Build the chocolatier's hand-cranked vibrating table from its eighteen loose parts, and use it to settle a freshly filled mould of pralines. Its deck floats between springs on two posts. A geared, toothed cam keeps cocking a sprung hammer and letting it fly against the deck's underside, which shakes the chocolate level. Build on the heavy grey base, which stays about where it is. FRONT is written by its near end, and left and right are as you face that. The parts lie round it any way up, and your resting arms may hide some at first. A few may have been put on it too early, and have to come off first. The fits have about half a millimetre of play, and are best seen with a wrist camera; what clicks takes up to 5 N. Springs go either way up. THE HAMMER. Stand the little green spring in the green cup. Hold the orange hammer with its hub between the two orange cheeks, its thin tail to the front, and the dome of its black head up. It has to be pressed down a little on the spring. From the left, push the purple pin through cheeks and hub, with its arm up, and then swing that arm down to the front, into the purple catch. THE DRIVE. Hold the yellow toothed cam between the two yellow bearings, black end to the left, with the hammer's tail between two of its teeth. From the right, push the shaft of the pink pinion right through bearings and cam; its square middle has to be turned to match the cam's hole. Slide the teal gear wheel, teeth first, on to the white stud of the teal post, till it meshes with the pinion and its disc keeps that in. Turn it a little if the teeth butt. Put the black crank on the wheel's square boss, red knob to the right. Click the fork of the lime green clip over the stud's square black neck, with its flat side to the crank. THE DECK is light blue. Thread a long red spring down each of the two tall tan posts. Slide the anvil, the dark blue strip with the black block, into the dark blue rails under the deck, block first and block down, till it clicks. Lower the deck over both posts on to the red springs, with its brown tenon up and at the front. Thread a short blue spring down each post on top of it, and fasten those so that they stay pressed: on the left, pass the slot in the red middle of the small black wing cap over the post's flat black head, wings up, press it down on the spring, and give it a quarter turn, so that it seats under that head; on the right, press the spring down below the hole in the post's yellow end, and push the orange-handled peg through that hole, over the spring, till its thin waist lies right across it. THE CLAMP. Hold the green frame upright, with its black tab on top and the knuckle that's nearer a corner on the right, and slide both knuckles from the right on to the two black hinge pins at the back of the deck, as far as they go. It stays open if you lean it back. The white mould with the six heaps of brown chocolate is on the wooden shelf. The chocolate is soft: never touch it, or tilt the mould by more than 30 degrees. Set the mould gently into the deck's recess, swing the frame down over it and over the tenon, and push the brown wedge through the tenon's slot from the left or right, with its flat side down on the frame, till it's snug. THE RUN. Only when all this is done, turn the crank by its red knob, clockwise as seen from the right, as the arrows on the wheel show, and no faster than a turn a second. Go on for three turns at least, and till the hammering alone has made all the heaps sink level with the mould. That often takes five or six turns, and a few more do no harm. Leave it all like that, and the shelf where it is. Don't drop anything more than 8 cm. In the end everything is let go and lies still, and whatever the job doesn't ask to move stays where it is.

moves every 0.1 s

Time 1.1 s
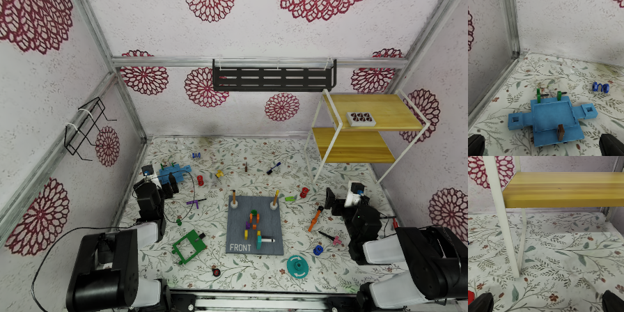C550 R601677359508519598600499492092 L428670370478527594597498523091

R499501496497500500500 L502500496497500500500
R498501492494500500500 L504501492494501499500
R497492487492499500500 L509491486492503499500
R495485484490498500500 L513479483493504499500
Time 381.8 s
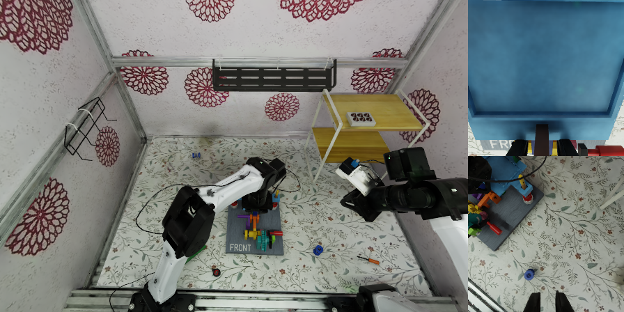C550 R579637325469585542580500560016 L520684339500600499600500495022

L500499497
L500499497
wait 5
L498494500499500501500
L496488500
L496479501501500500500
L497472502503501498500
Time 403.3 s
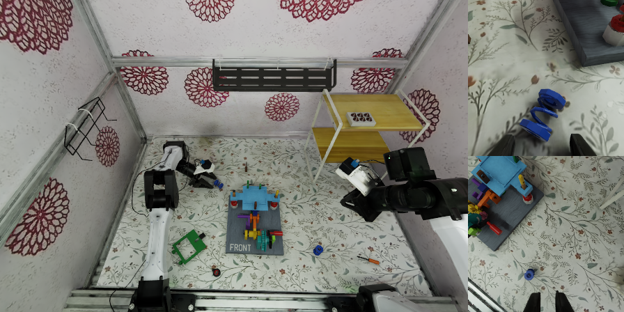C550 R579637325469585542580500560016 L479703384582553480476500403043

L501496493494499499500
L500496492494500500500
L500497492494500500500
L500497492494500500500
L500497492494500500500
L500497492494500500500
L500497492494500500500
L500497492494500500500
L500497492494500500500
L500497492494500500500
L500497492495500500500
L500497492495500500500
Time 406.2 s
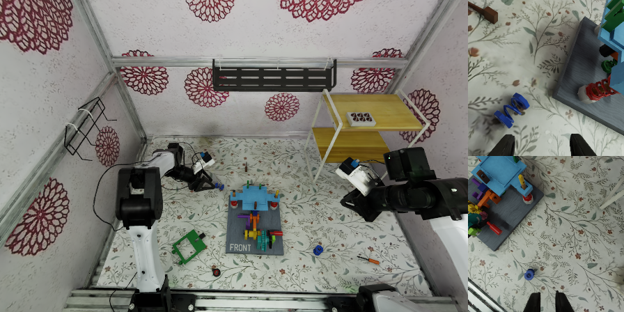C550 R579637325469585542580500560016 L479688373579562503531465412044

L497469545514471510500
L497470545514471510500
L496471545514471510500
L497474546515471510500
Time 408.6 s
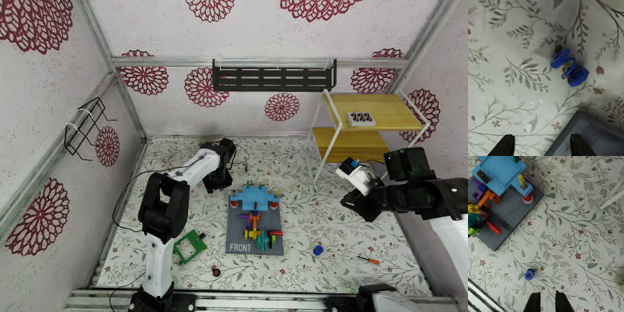C550 R579637325469585542580500560016 L484689367491599509589503545044

L508503538512473506500
L507501539514479504500
L508501539515482503500
L508501540516484502500
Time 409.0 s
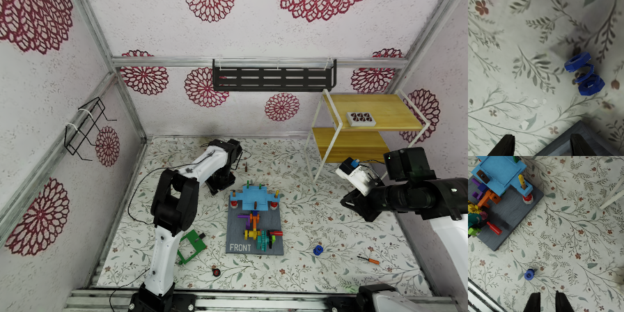C550 R579637325469585542580500560016 L484691366483598501578513562044

L510502543517486502500
L512503544518488500500
L513503545519491499500
L512502545520493498500
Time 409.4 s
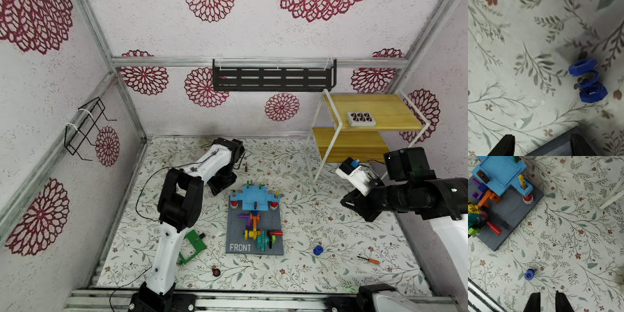C550 R579637325469585542580500560016 L485692367480598498570516570044

L512501545520495498500
L511500545520497498500
L511500544520499498500
L511500544520500498500
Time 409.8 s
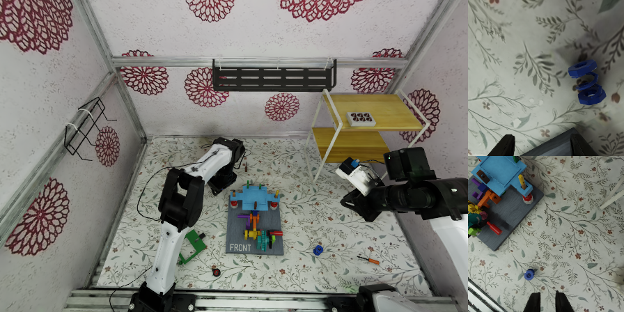C550 R579637325469585542580500560016 L485693367480598497568516572044

L511500544520500498500
L511500544520500498500
L511500543519500498500
L511500539517500497500
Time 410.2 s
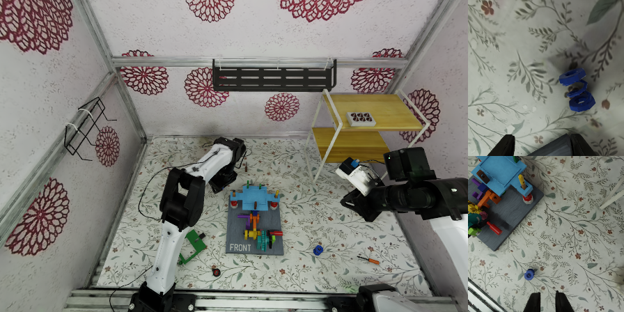C550 R579637325469585542580500560016 L485693370477597502567514572044

L511500533515500496500
L510500527513500495500
L510500522510500495500
L508500517508500496500
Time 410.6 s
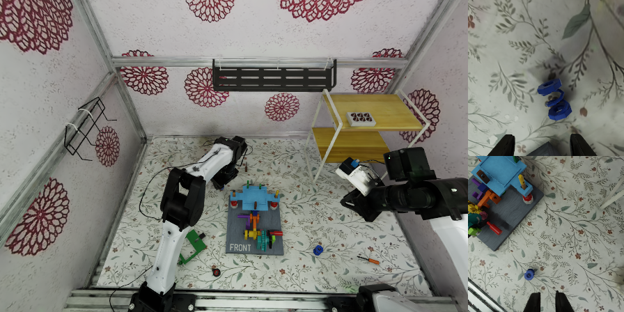C550 R579637325469585542580500560016 L487693375479597510568507573044

L506499512506500497500
L504500508504500498500
L502500504
hold
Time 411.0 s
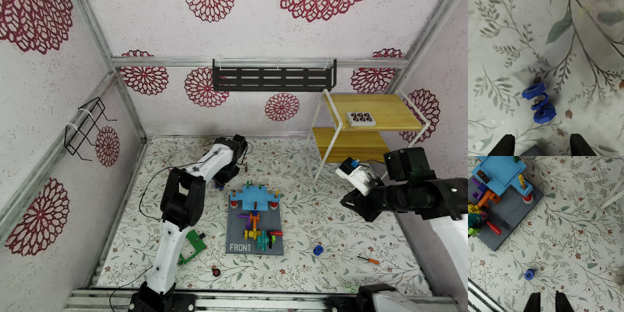C550 R579637325469585542580500560016 L488693378481597514568502573044

hold
L499500497
L499500497
L500499498
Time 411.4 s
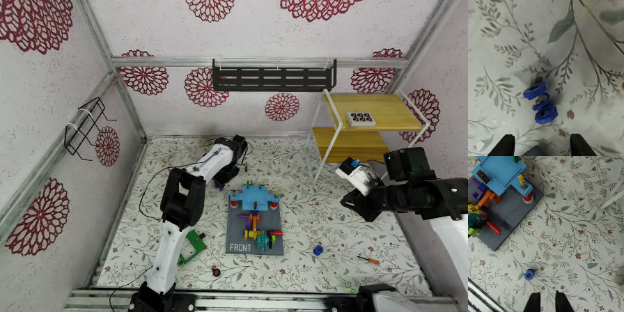C550 R579637325469585542580500560016 L488693378481597514568503573044

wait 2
L501498500
L501498500
L501498500
L499499499497497495500
L498500498494494490500
L496500499491490485500
L493499501490487481500
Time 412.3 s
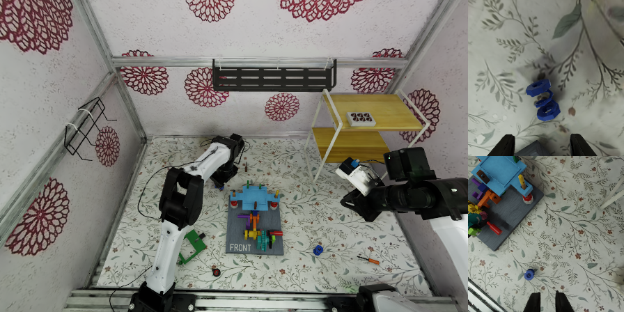C550 R579637325469585542580500560016 L487692378488599509564501577044

L492501503489485479500
L493506501487485479500
L495508500487485478500
L497508500487486479500
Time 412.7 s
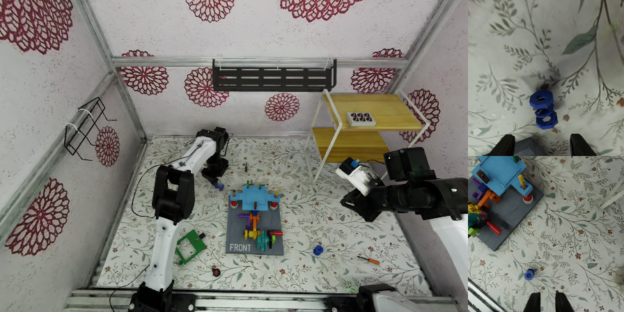C550 R579637325469585542580500560016 L482692380505600500550497586044

L500506498490489483500
L501504500492491486500
L502504499493493488500
L500504500493493488500
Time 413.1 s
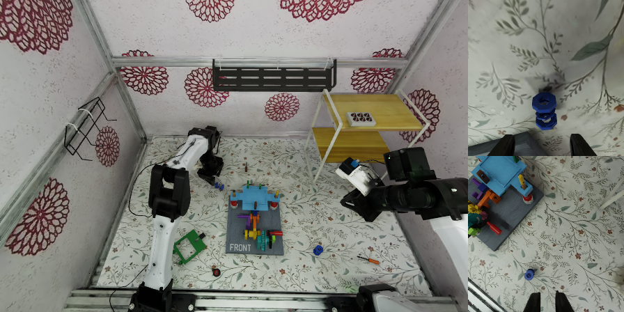C550 R579637325469585542580500560016 L481692381516599496542497591044

L499505501494494490500
L497505502495494492500
L497505503496495494500
L499504502496496495500
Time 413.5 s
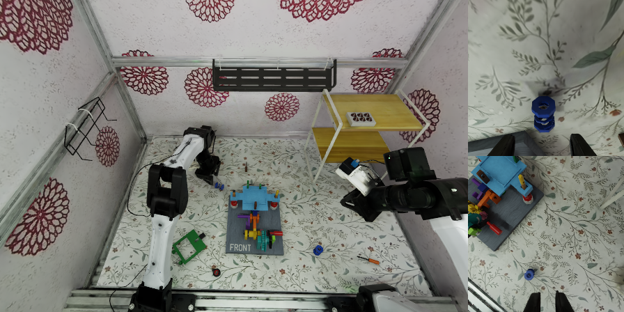C550 R579637325469585542580500560016 L479693382521598494537498593044

L500505501497497496500
L501505500497498496500
L501505499497499496500
L501505499497499496500
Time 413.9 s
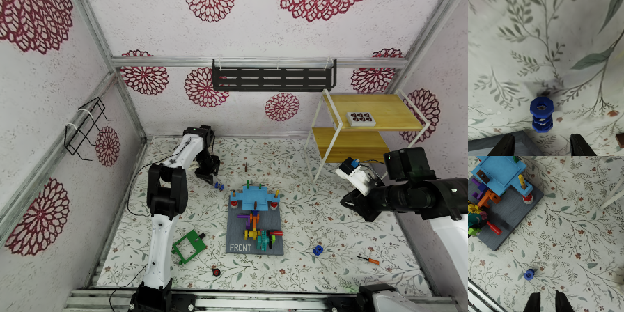C550 R579637325469585542580500560016 L479693382521598494536498593044

L501505499497499496500
L501504499497499497500
L501502499
hold
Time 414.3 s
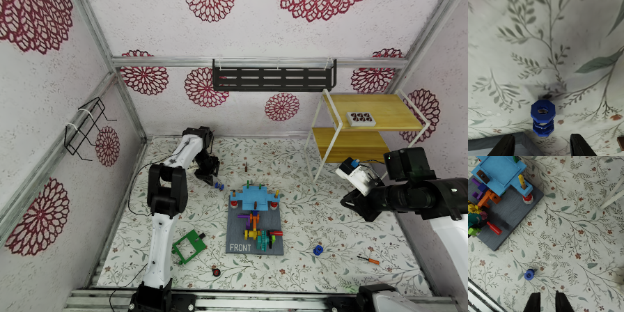C550 R579637325469585542580500560016 L479694382524597492535499594044

hold
hold
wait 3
L504507503502500500500
L507513505503501500500
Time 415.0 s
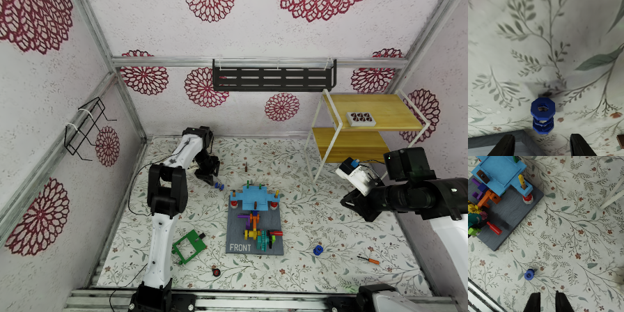C550 R579637325469585542580500560016 L479694382525597492535499594044

L507515505
L507518502
L507519500
L507520498
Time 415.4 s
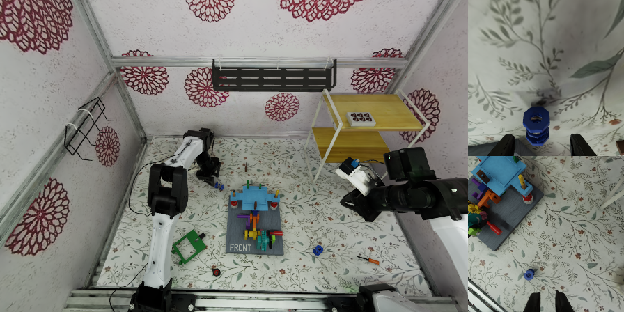C550 R579637325469585542580500560016 L480698383525597494535497594044

L507518499
L506516500
L505515498499500501500
L504516495
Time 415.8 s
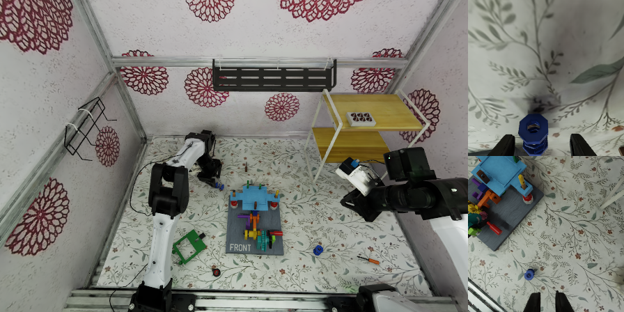C550 R579637325469585542580500560016 L481700383525597494535496594044

L504517493497500501500
L503515493
L503511496
L503509496
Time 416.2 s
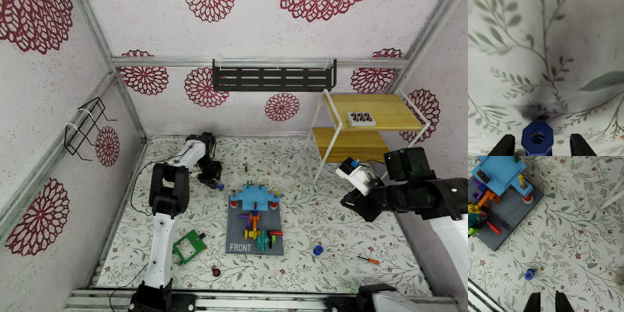C550 R579637325469585542580500560016 L481702382525597493535498594044

L503508496
L503508496
L503508496
L503506497
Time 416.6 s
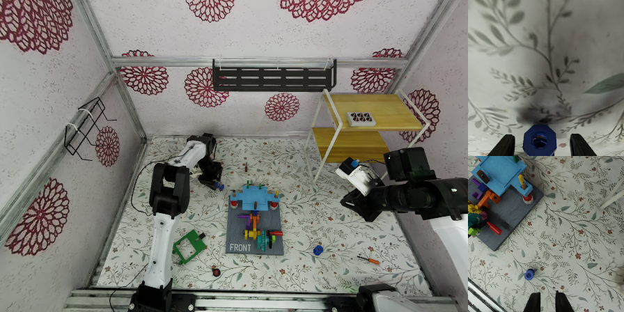C550 R579637325469585542580500560016 L482703381525597492535499594044

L502504499
L500502500
hold
hold
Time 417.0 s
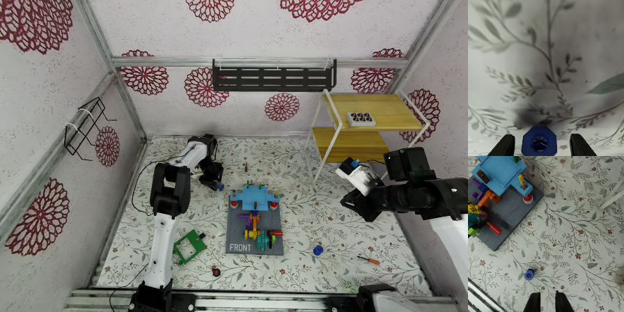C550 R579637325469585542580500560016 L482704381525597492535499594044

hold
hold
L499501500500500500460
L499500500500500500460
L499500500500500500477
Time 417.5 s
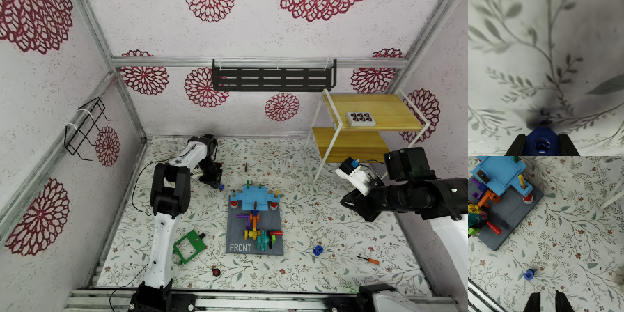C550 R579637325469585542580500560016 L482704381525597492535499594024

L500500500500500500477
L500500500500500500477
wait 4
L499494498499500501490
L498488496498500502490
L499477496501502503490
L499467499505503505490
L502456501512506508490
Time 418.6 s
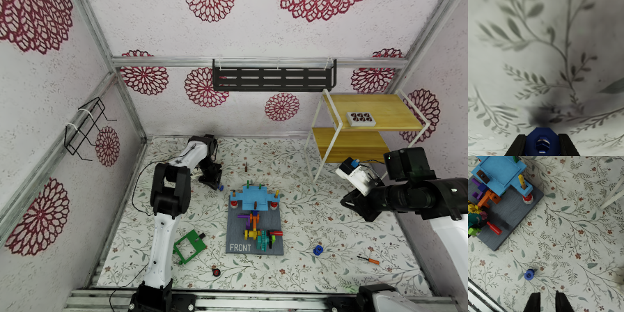C550 R579637325469585542580500560016 L482703379521597489536502593024

L504443502518509510490
L506431500523511511490
L505428500525512512490
L504432500526513513490
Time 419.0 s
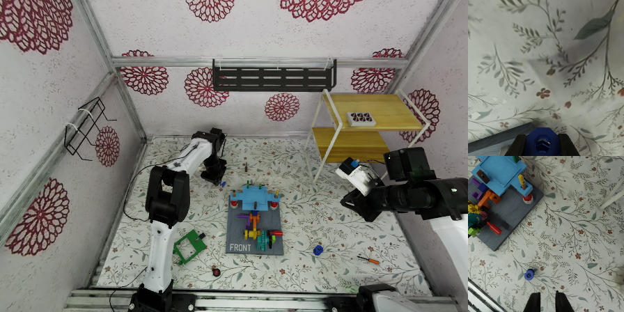C550 R579637325469585542580500560016 L485688376511599503546492588024

L503438500525513513490
L503443500525513514490
L503443502526513514490
L504447503527513513490
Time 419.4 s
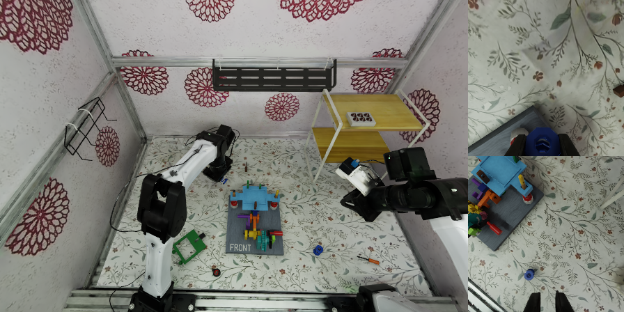C550 R579637325469585542580500560016 L487676373501598521559483579024

L504451504528513513490
L504457504528512512490
L505460504528512512490
L506462505529512512490
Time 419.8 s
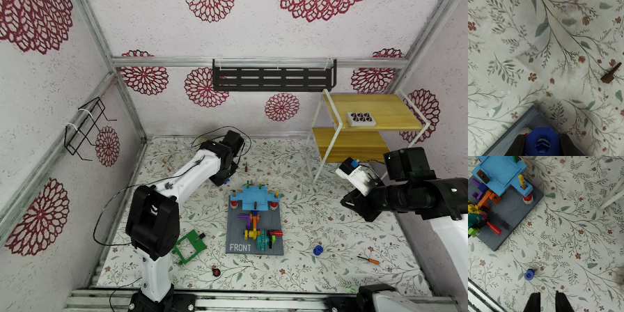C550 R579637325469585542580500560016 L490671370494592539572477566024

L506461505529512512490
L507459505530512511490
L507457506530512511490
L508456505530511510490
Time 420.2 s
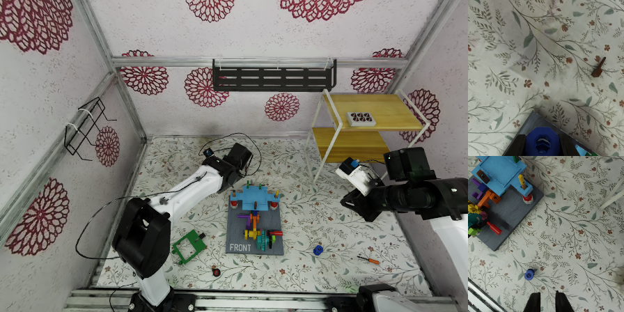C550 R579637325469585542580500560016 L492668366490582556583476550024

L508455505531511510490
L508456504530511510490
L508456503530511510490
L509455503530511509490
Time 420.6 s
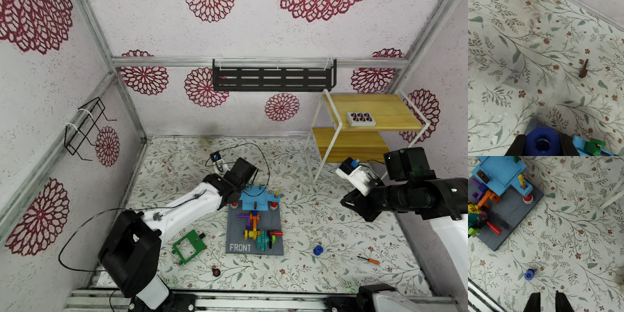C550 R579637325469585542580500560016 L495666363491569572592478532024

L509454501530511509490
L509454501530511508490
L510453500530511508490
L510453499530511507490
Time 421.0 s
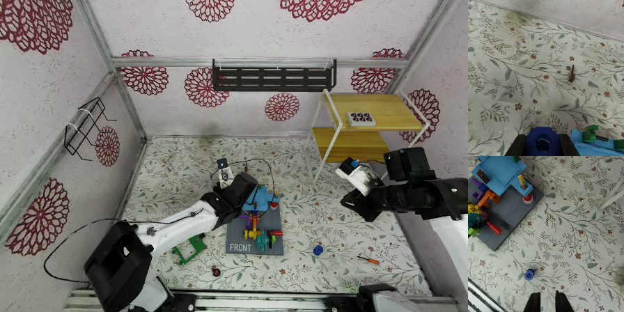C550 R579637325469585542580500560016 L497664360495555583597484517024

L511452498530511507490
L511453499529510506490
L511455499528509504490
L508464500523507502490
